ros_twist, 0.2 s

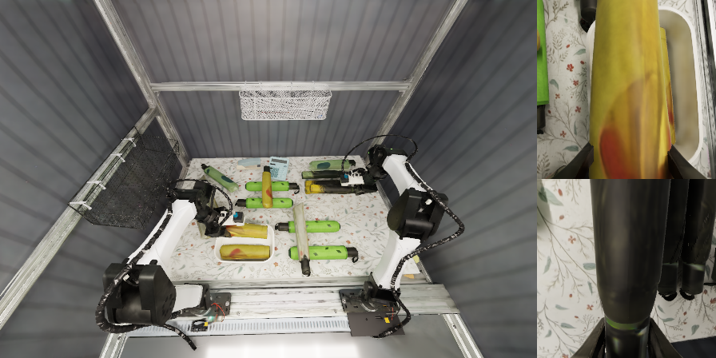R 420 -368 117, 9 12 -99, 99 -11 8, 33. L 230 209 144, -2 -48 -88, -100 9 -3, 46. Camera -53 57 795, 63 -1 -77, -2 -100 -1

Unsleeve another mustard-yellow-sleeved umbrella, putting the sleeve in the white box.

right_twist: {linear: {x: 0.093, y: -0.021, z: -0.050}, angular: {x: 0.03, y: -0.02, z: 0.15}}
right_gripper: {position: 0.000}
left_twist: {linear: {x: -0.006, y: -0.025, z: -0.084}, angular: {x: 0.09, y: 0.03, z: 0.06}}
left_gripper: {position: 0.002}
